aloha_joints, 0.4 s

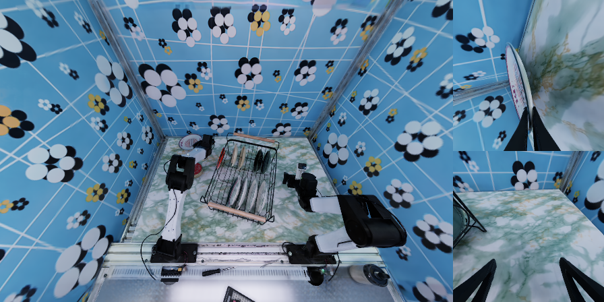R joints 0 90 20 42 7 3, 375 -323 64, 87 -13 -47, -13 -99 2, 93. L joints -12 142 105 -8 -42 54, 608 289 44, 64 54 -54, -40 -36 -84, 8. Camera -47 67 798, 64 1 -77, 1 -100 0
[-0.214, 2.479, 1.828, -0.148, -0.733, 0.946, 0.09, 0.008, 1.571, 0.354, 0.729, 0.129, 0.053, 1.00]

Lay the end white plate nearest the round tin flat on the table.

[-0.215, 2.503, 1.815, -0.133, -0.749, 0.931, 0.25, 0.008, 1.571, 0.354, 0.729, 0.129, 0.053, 1.00]
